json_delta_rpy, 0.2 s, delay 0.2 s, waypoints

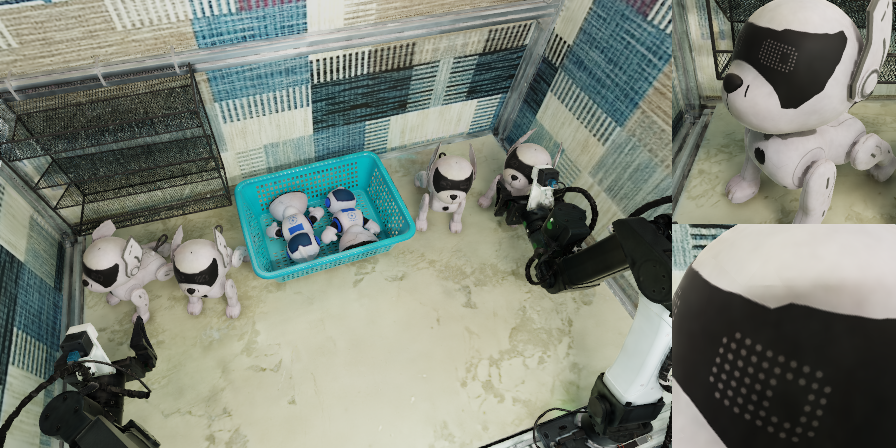R 472 -408 111, 96 -27 -7, -27 -96 5, 91. L 406 469 118, 99 -7 -10, -7 -100 2, 91. Camera 35 182 823, 54 -19 -82, -32 -95 1

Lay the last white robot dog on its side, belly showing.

{"right": {"position": {"x": 19.4, "y": -7.7, "z": -9.8}, "rotation": {"roll": 0.1, "pitch": 0.8, "yaw": 0.3}, "grip": 1.00}, "left": {"position": {"x": 0.0, "y": 0.1, "z": -1.1}, "rotation": {"roll": 0.0, "pitch": 0.2, "yaw": 0.1}, "grip": 1.00}}
